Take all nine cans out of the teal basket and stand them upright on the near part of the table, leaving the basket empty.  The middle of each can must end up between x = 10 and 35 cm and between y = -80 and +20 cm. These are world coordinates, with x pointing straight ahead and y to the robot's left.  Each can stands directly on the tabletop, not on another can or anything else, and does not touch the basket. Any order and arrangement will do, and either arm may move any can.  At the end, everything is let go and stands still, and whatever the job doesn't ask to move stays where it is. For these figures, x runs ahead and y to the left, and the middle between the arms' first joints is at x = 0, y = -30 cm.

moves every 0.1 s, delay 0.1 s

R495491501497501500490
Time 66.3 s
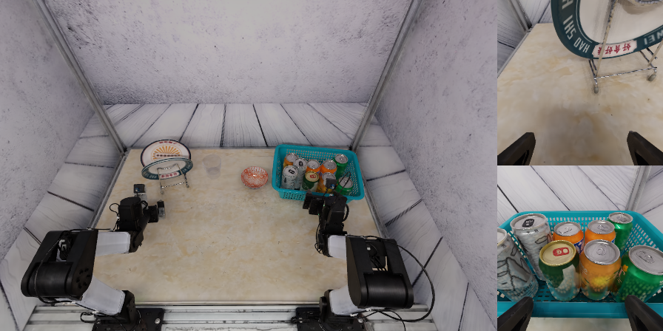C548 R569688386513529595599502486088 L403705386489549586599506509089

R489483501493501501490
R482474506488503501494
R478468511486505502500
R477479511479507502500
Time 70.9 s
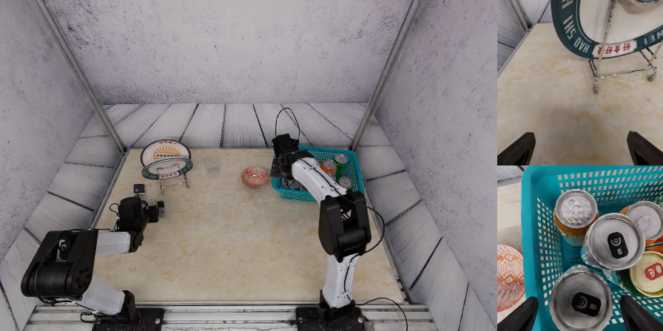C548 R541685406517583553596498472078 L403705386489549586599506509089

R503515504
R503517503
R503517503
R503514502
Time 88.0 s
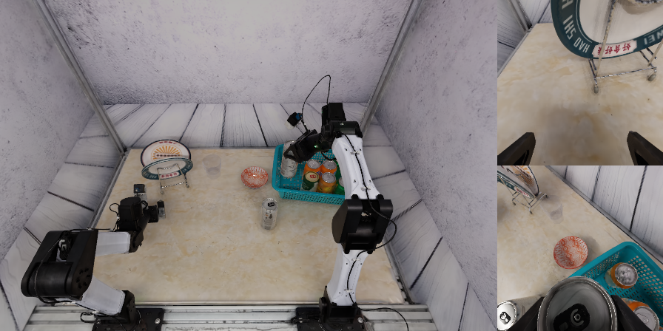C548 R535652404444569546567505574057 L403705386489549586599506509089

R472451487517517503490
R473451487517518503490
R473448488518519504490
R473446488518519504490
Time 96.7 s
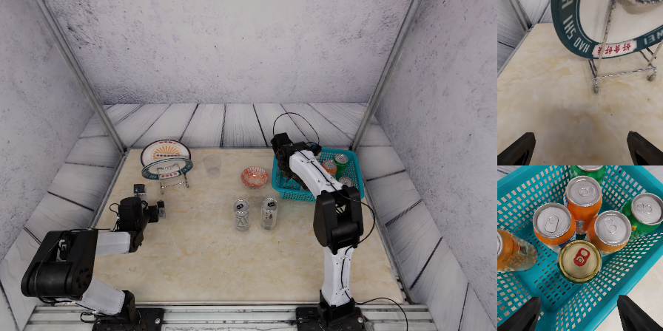C548 R557683399549580534562496421073 L403705386489549586599506509089

R502505505499503505500
R501504504500502505500
R502504505500502505500
R502504506500502504500
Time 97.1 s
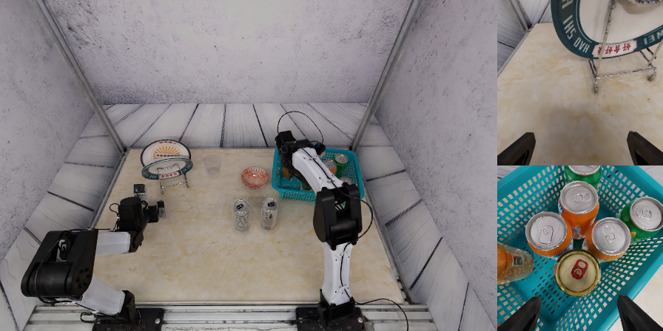C548 R560684401549581532559496419073 L403705386489549586599506509089

R501505507500502504500
R499505505500502504500
R497504503500501504500
R496502501500500504500
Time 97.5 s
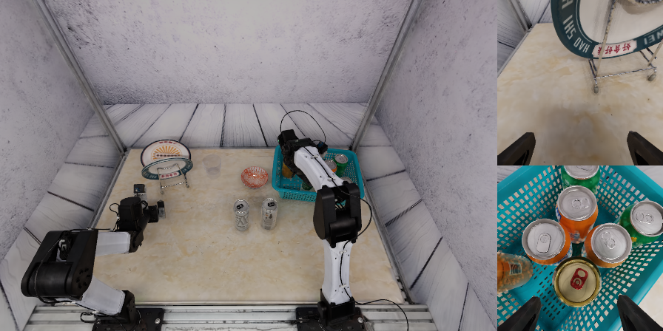C548 R562684403550581531557496418073 L403705386489549586599506509089

R495502501500500504500
R495502501500500504500
R495502501500500504500
R496502501500500503500
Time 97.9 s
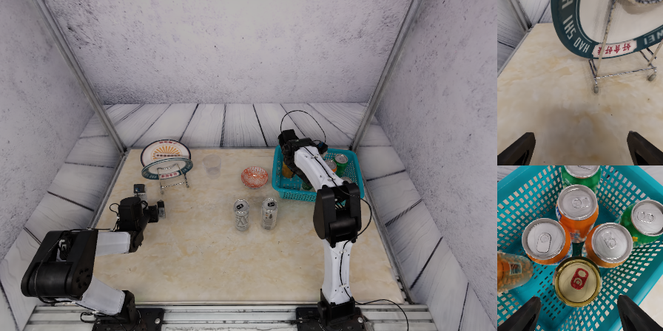C548 R562685403549582531557496418073 L403705386489549586599506509089

R497502500
R498501500
hold
hold
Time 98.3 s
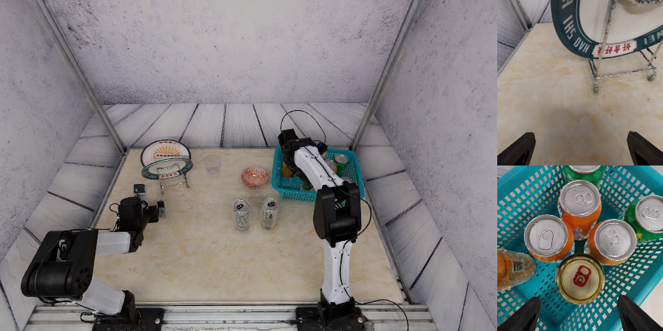C548 R561685403547583531558497418073 L403705386489549586599506509089

hold
hold
R505508502497500504500
R509514504495500508500
R509514504495500507500
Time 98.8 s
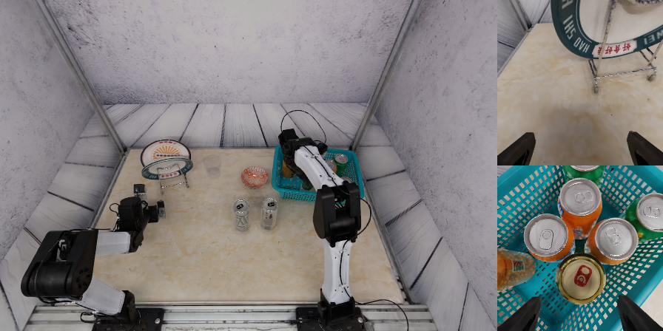C548 R561686403545584530557498418073 L403705386489549586599506509089

R507516502496499504500
R501515502498497502500
R500514502499497501500
R500516502499497500500
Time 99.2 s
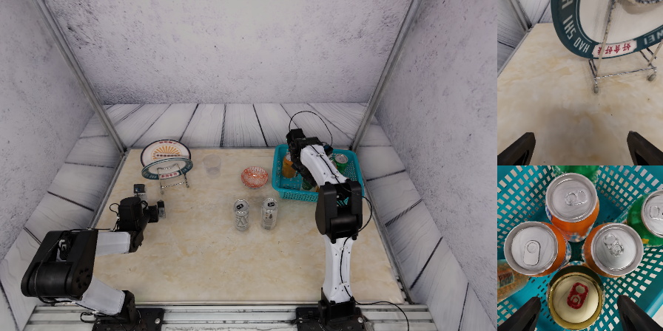C548 R565690404542587526555499416073 L403705386489549586599506509089

R499513502499497500500
R500513502
R501513502
R502515501
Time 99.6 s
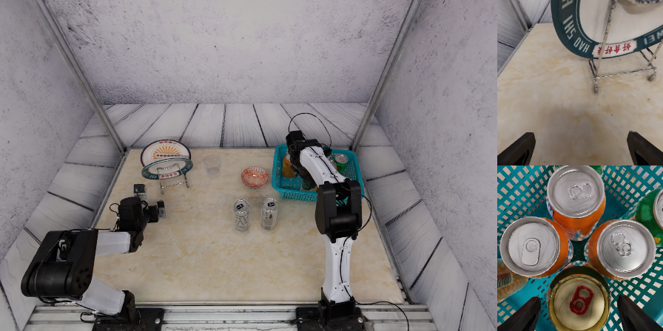C548 R565692405541587527556499417073 L403705386489549586599506509089

R503516501
R503514501
R502510501
R501507500
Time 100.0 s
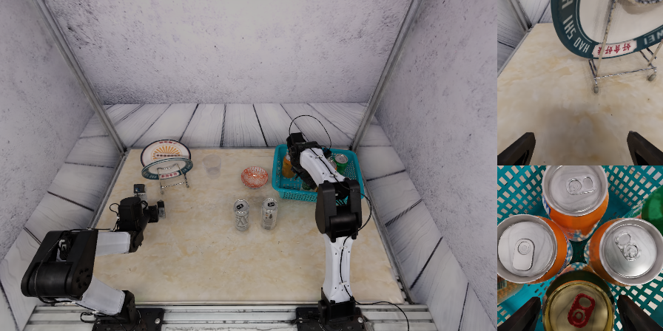C548 R565695405541587526556499417073 L403705386489549586599506509089

R500506499
R500506499
R500506499
R500505499
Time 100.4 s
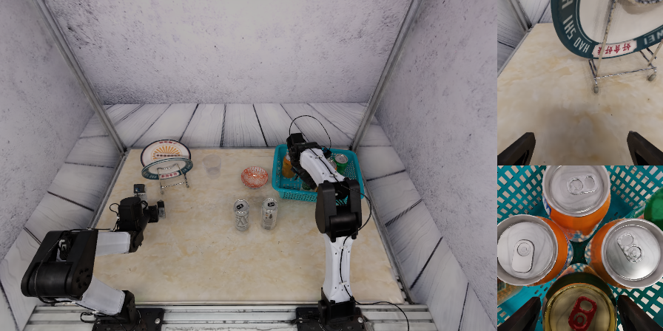C548 R565695405541587527556499417073 L403705386489549586599506509089

R500503499
hold
hold
hold
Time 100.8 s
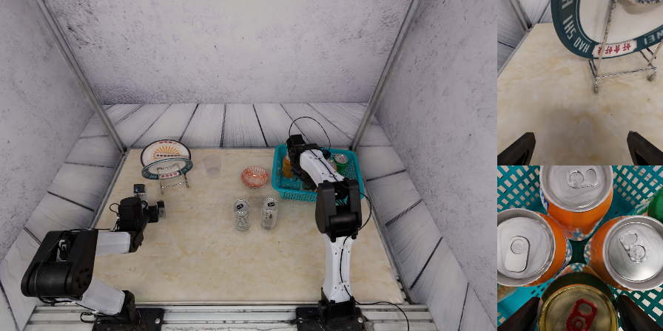C548 R565697405541587526557498418073 L403705386489549586599506509089

hold
R500499500500500500460
R500499500500500500460
R500499500500500500460
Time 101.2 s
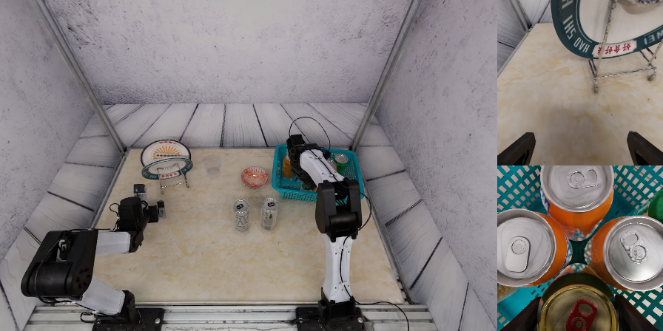C548 R565697405541587526557498418066 L403705386489549586599506509089

R500499500500500500460
R500499500500500500460
R501487502503501499490
R502474504505501499490
R502455504506501498490
R502435505506501498490
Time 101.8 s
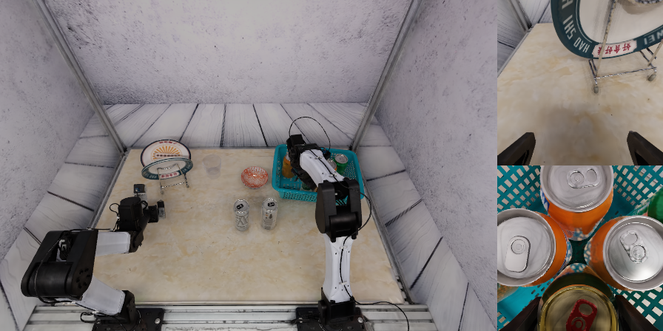C548 R565696405541588526557497418066 L403705386489549586599506509089

R503418507508500498490
R503414504507499497490
R504421499507497493490
R505426496506496489490
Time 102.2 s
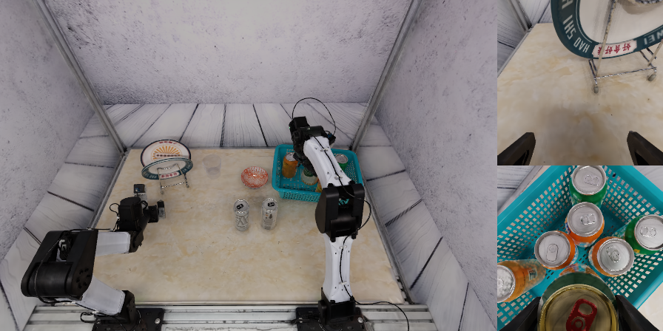C548 R565675407539586532558503419066 L403705386489549586599506509089

R507442484506496487490
R509452474506496486490
R508468461505495489490
R508466458509495492490
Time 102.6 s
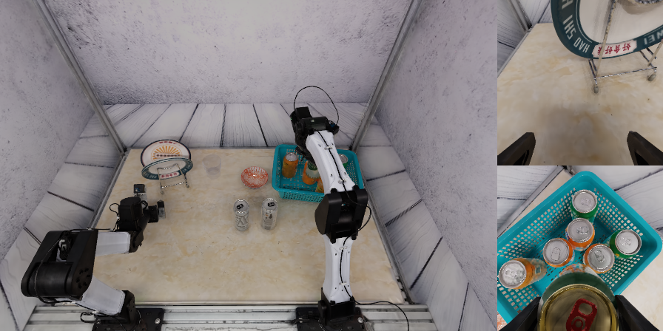C548 R565665402543584532563498422066 L403705386489549586599506509089

R508464462514495494490
R507466467516495495490
R506474471515495496490
R505482472513495497490
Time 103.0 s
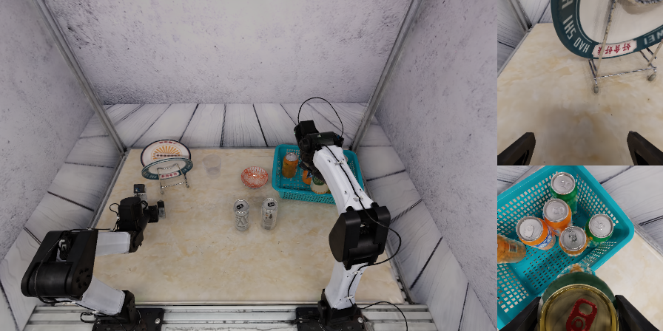C548 R567664386543584534568495426066 L403705386489549586599506509089

R504488473511495499490
R502491474509494501490
R501498479508494503490
R500505483508494504490
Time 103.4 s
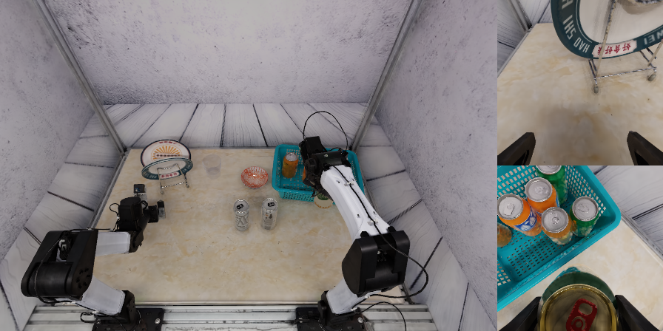C548 R568668373541584535572494431066 L403705386489549586599506509089

R498514494507494504490
R499519504507495504490
R499521513508496503490
R498522517510496503490
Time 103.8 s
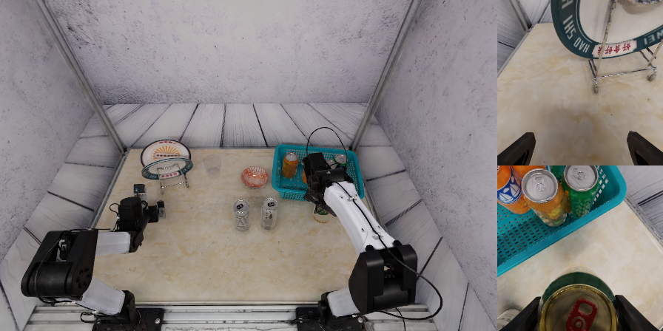C548 R567679366535588533576494435066 L403705386489549586599506509089

R498519518511497502490
R499515519512498501490
R499507519512499500490
R500503518511499500490
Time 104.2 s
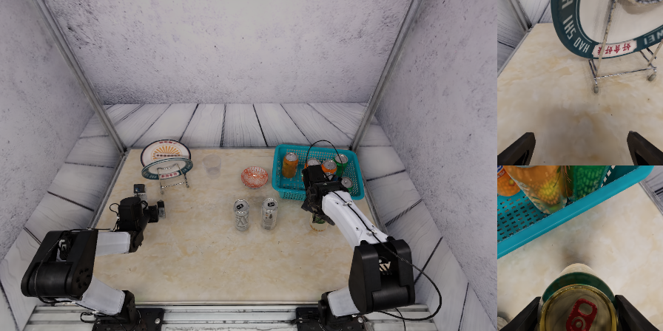C548 R567691365532589532578495438066 L403705386489549586599506509089

R500501517509500500490
R500501515508500500490
R500501513507500500490
R500498512506500500490
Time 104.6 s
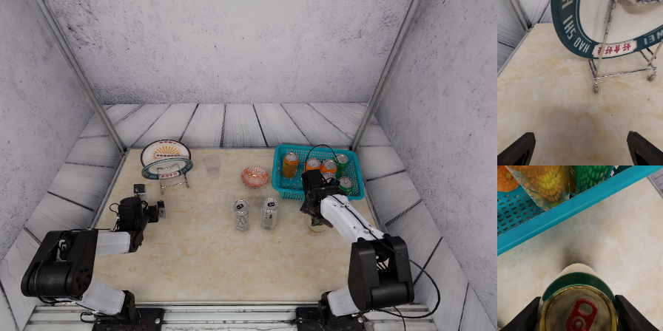C548 R567696366531589534579496438066 L403705386489549586599506509089

R501497512506501500490
R501497512506501500490
R501498511506501500490
R501500509505501500490
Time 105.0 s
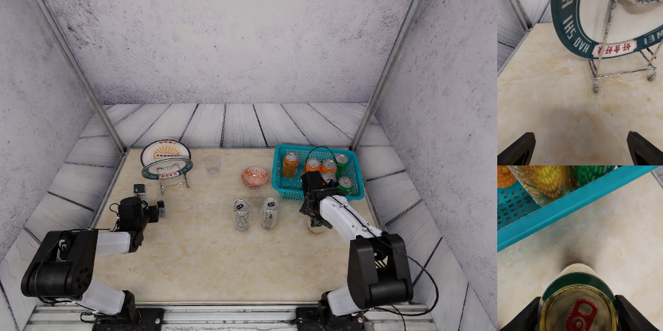C548 R566698366531589534579496439066 L403705386489549586599506509089

R501500507504500500490
R501500506503500500490
R501500505
R501500504
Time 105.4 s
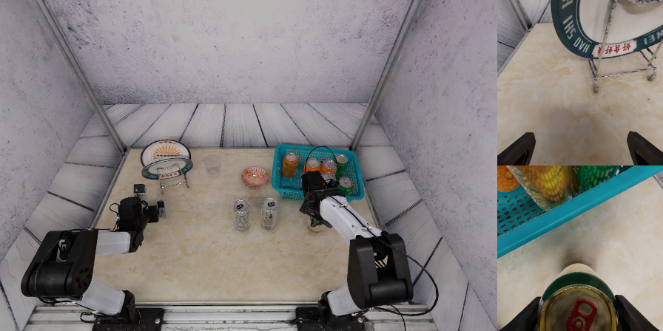C548 R566698367531588535579497439066 L403705386489549586599506509089

R500500504
R500500504
R500500503
R500500503
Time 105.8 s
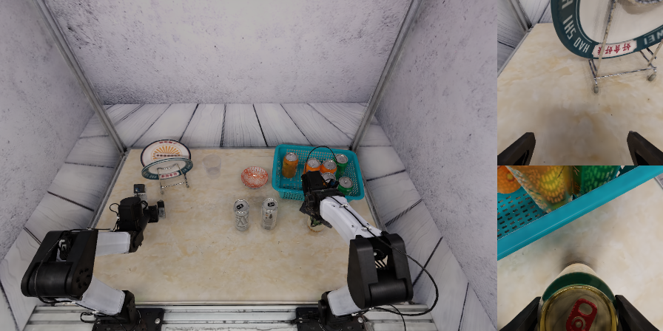C548 R567698368531588536579498439066 L403705386489549586599506509089

hold
hold
hold
hold
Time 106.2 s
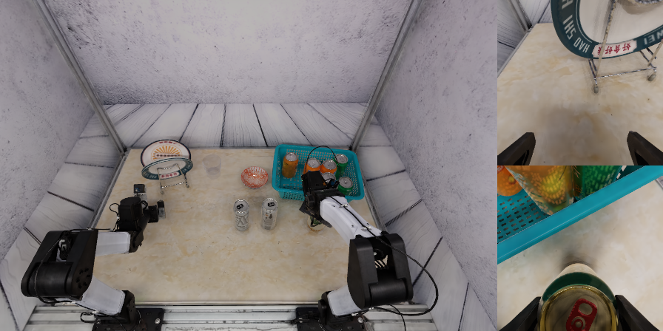C548 R567698368531588537579498438066 L403705386489549586599506509089

R500499500500500500518
R500499500500500500518
R500499500500500500516
hold
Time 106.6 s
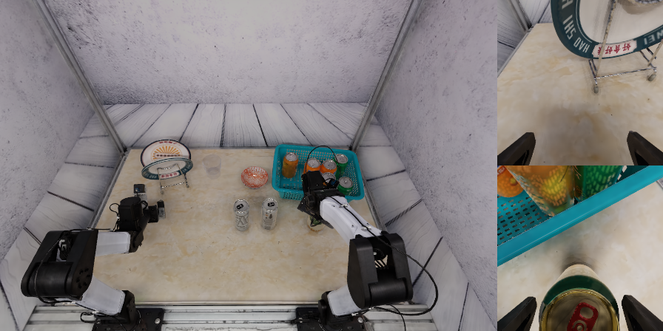C548 R567698369531587537579499438082 L403705386489549586599506509089

R498488496
R496477493
R498460494499495500500
R502444498501490500500
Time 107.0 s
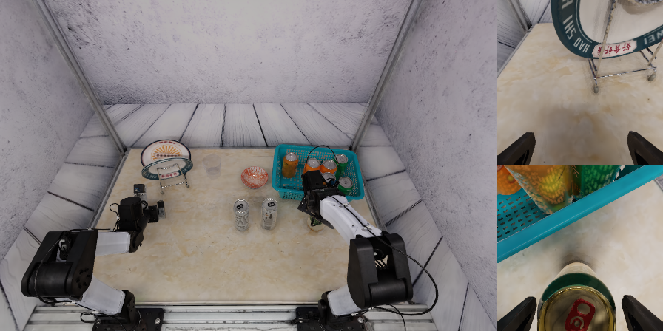C548 R567696368531588536579497439082 L403705386489549586599506509089

R510447504500483501500
R517459508498478501500
R520478510495474500500
R516488513495470500500
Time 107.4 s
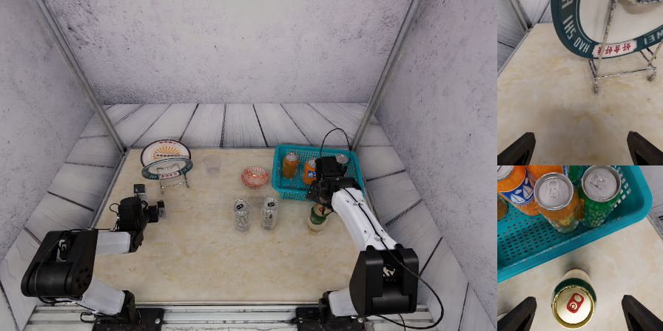C548 R572681371526587542585500448082 L403705386489549586599506509089

R512495518495467501500
R511497520496466501500
R511496522498466501500
R510495522499466501500
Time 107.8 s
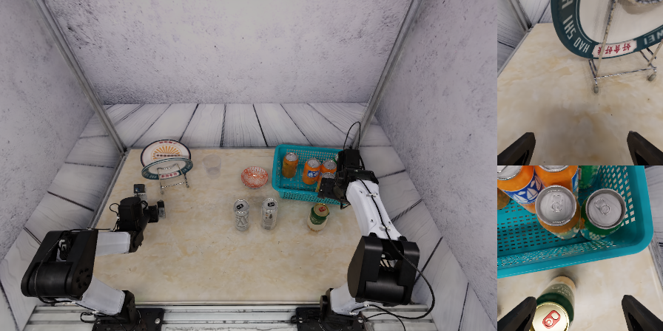C548 R579681375516590541594498467082 L403705386489549586599506509089

R510495522500466501500
R510495521500467501500
R510497521499467501500
R511497521499467502500
